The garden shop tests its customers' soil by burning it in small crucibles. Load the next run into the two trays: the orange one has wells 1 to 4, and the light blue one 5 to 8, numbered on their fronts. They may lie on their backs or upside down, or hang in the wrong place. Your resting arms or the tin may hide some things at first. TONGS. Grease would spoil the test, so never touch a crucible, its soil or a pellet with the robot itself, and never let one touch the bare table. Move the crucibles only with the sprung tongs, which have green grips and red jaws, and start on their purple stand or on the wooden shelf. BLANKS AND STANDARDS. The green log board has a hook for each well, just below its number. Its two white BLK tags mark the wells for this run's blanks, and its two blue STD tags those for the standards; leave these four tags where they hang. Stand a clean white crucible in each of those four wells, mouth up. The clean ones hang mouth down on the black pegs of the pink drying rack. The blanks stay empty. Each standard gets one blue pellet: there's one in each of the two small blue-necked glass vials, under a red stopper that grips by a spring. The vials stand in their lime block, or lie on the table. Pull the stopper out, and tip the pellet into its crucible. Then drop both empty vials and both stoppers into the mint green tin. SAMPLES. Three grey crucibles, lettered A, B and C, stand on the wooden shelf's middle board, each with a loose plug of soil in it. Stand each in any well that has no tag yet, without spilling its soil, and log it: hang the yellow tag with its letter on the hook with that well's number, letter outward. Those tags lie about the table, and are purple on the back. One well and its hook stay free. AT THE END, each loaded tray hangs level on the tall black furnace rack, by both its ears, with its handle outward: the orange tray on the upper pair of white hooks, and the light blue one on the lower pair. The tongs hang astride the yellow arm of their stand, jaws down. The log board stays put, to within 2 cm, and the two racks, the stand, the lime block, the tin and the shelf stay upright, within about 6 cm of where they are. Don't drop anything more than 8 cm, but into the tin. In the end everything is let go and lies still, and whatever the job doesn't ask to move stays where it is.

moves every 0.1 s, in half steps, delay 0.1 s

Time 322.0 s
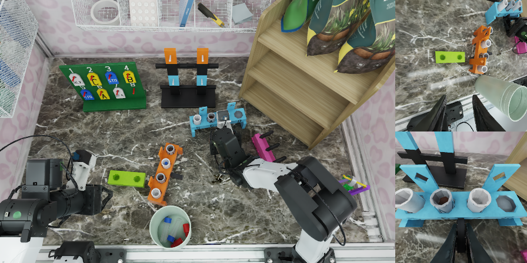C566 R514716346491556583599497513014 L440684286534588533594468490042

R500500500500500500489
R500500500500502500489
R500500500500502500489
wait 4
R505484491496500495490
R511468485491500493490
R515446483491502493490
R515426485493502494490
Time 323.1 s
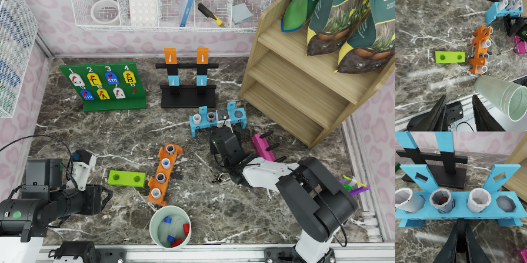C566 R515716346492558581599495513013 L440684286534588533594468490042

R500426500497510497490
R488436512501518497490
R457456522501526497490
R431476522500528496490
R409492520498526496490
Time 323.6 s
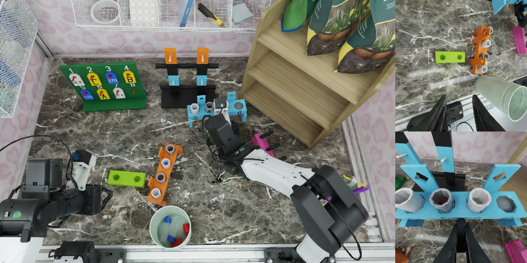C566 R510703350498558581600495506013 L440684286534588533594468490042

R409498516500526494490
R427496511502522495490
R440494512505518496490
R469504524506512498490
R486510540504506500490
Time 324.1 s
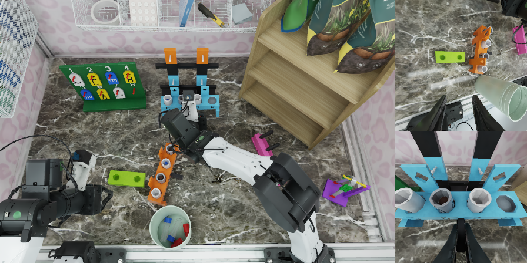C566 R489703355505557582600495498013 L440684286534588533594468490042

R496526538
R497532534503502503490
R497520525504500505490
R495502515505498507490
R493486509507498506490
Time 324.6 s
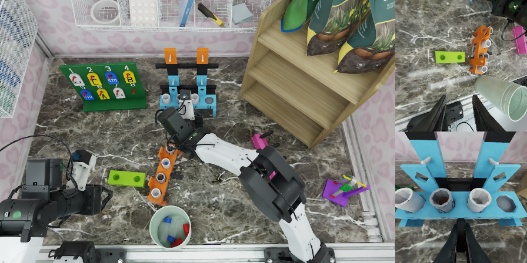C566 R488710360507558581600494496013 L440684286534588533594468490042

R494484507506498504490
R498488505
R500490504
R499490503
R501494502
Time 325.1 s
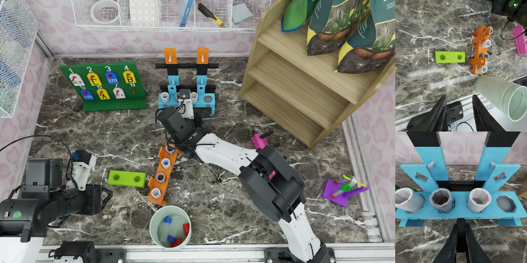C566 R487709360505556583600496496013 L440684286534588533594468490042

R503494501
R502496499
R504498498
R504498498
R502498499
